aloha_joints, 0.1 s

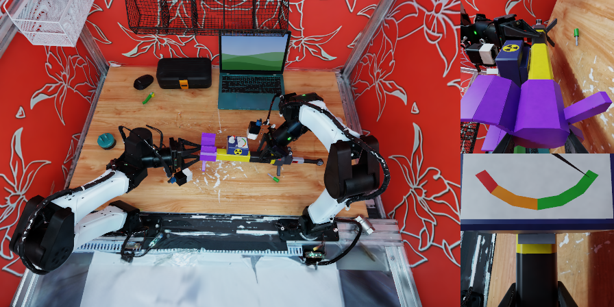R joints 15 95 71 -76 -41 -76, 218 -133 134, -30 61 -73, 94 6 -33, 33. L joints -22 60 19 21 50 90, 210 75 161, 26 -94 -23, -33 14 -93, 46. Camera -154 -33 869, 46 0 -89, 2 -100 1
[-0.385, 1.049, 0.333, 0.358, 0.873, 1.567, 0.48, 0.258, 1.664, 1.246, -1.326, -0.718, -1.330, 0.34]

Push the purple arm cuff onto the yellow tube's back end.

[-0.396, 1.057, 0.333, 0.371, 0.856, 1.554, 0.41, 0.258, 1.664, 1.246, -1.326, -0.718, -1.330, 0.22]
